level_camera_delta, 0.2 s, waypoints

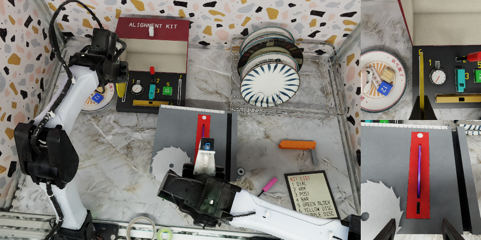R 69 715 195, 7 75 66, 99 0 -10, 57. L -201 732 522, 4 86 51, 100 -1 -6, 4. Camera 887, 1 90 43, 100 -1 0

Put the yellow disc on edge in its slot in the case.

R500500500499500499501 L500497506502499503496
